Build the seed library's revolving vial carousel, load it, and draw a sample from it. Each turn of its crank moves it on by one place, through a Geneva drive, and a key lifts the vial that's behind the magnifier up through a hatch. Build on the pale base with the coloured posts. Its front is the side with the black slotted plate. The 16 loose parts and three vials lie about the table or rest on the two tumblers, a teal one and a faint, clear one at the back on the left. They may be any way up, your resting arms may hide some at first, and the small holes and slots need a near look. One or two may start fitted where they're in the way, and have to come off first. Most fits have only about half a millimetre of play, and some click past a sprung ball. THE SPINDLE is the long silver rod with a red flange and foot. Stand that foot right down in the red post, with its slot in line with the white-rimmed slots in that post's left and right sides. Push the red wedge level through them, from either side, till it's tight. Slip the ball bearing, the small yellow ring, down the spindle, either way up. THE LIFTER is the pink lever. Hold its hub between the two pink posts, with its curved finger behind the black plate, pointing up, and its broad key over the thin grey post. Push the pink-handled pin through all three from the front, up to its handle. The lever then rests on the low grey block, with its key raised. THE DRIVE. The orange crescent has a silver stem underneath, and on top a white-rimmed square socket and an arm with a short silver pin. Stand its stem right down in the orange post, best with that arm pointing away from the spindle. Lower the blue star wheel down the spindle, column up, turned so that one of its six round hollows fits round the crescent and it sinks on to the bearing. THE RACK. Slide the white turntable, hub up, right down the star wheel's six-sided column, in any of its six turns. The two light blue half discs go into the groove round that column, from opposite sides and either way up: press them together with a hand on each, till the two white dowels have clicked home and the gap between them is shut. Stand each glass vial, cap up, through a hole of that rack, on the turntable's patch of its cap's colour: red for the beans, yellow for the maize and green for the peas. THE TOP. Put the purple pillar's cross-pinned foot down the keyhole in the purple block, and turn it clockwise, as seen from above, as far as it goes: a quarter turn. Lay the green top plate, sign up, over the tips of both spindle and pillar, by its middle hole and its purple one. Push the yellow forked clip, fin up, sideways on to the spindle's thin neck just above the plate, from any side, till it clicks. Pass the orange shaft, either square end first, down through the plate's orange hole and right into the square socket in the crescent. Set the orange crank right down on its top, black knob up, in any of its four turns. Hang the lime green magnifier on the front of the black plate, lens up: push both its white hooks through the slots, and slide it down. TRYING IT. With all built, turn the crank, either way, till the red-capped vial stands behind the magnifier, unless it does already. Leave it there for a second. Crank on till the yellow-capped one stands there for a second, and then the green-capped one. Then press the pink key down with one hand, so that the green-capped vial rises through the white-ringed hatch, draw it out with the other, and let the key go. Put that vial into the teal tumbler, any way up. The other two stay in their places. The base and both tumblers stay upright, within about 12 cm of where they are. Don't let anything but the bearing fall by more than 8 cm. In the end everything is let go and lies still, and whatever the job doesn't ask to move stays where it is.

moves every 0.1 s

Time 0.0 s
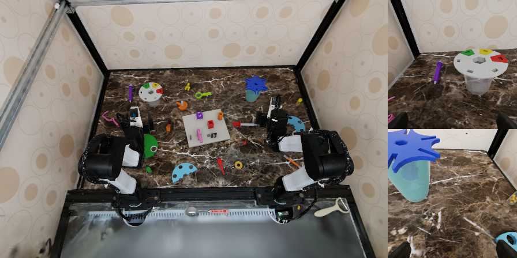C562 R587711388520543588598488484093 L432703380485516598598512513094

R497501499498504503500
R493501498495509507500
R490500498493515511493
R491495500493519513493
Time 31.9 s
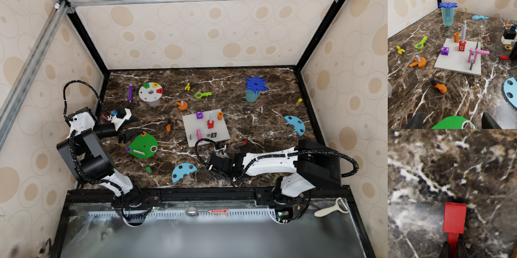C562 R525730322488593534596501530009 L439688354585538535539499408062

R501475499 L527502497491509504493
R496470503503496497500 L539502496487513506489
R487467508507491498500 L543502496486514507492
R484472510509491500500 L529501499489509507500
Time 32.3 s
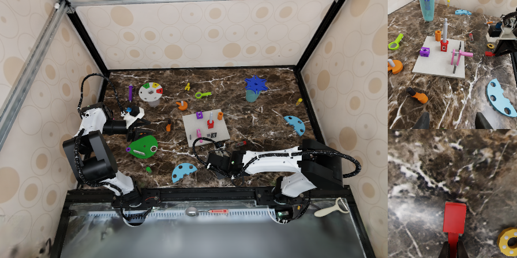C562 R527726322494594534594495533009 L452689351588544517524487404049

R485475513512489497500 L528501502489508508493
R484476516514487495500 L531501502488509508493
R483478516513488496500 L527500503491508507500
R481478518515487496500 L529501503490509507493
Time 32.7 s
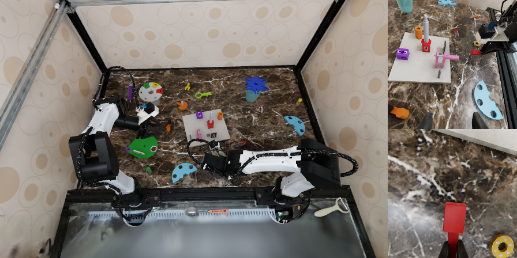C562 R524722324496591540589485542009 L462688350586550501514478403040

R481478518516486494500 L531503503487509508493
R482479517514488496500 L527504504489508507500
R480476519516486495500 L530504502488509507494
R479474520517485494500 L532504500486509507494
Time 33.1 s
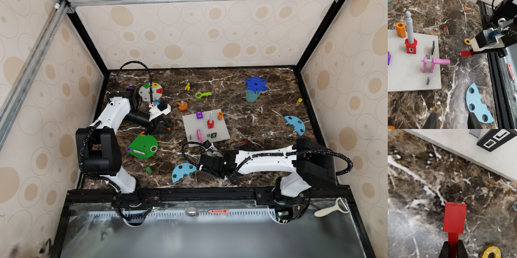C562 R521720327498587549581473551009 L472689350583554486505468405032

R476472521519482493500 L531503501487509507494
R475471522520482492500 L527503499488508506500
R475470523521481492500 L513503500492504505500
R473469524521481493500 L505502502495501504500
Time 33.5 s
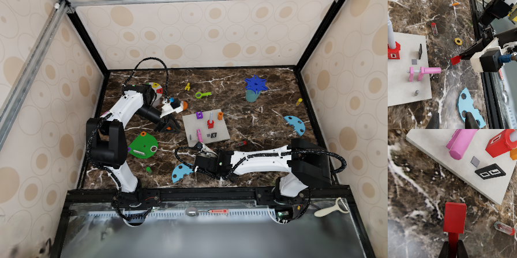C562 R518716331498580560566456561009 L479689349579556474499459409028

R471468524521481494500 L501502502497500503500
R470466524522481494500 L501501503
R469466524522481494500 L501501503
R469465523522481494500 L501501504
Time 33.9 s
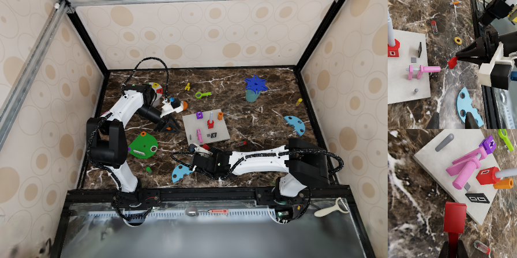C562 R514712336495571570547440565009 L479689349578556474500458409028

R468464523522481495500 L501501503
R469464523522481495500 L501502501
R471465523521482495500
R476468521520484495500
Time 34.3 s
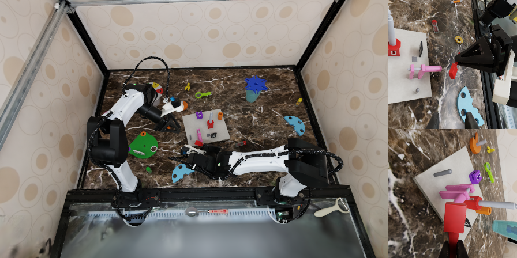C562 R507707341485561578526426562009 L479689350578557473500457410028

R480471518517487497500
R483472516516490499500
R484472514514492501500
R485472513513494503500
